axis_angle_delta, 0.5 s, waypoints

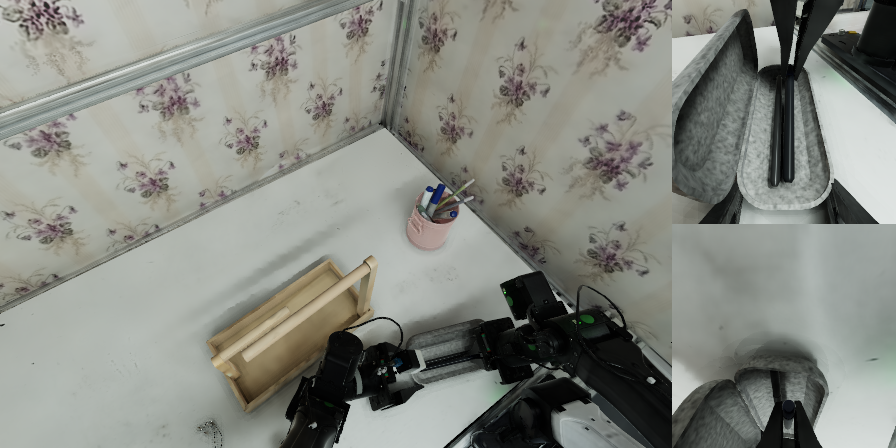R 134 -302 35, 23 22 -95, -92 36 -14, 9. L 184 -189 12, -32 -87 -39, -94 34 1, 61. Camera 154 6 758, 44 -30 -85, -56 -83 0

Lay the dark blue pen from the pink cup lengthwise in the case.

right position: 0.0 -0.1 -1.4; rotation: -0.49 0.63 0.60 0.5; gripper: 0.7
left position: 0.0 0.0 0.0; rotation: 0.17 0.92 0.35 0.1; gripper: 5.3
